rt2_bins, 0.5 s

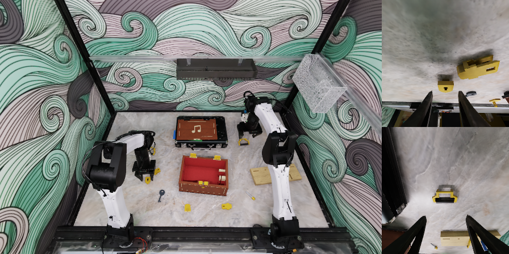R 480 -263 72, -1 0 -100, 11 -99 0, 73. L 250 260 32, -32 -2 -95, 8 -100 0, 46. Camera -139 40 871, 65 1 -76, 0 -100 0

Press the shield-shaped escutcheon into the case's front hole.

0 128 128 128 128 128 128 52 128 128 127 128 128 128 132
